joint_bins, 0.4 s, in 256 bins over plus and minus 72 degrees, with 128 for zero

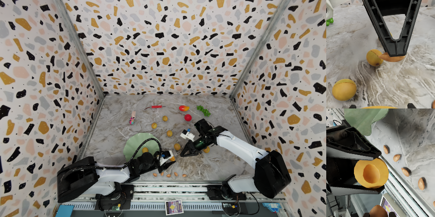R joints 29 80 52 -51 -55 16, 154 -64 145, -29 76 -58, 20 -54 -81, 16. L joints -62 72 12 42 4 7, 147 -3 114, 39 -87 -29, -92 -38 -10, 45. Camera -137 54 876, 65 -1 -76, 0 -100 1

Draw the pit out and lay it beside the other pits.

138 111 116 136 154 144 37 148 96 141 61 138 131 120
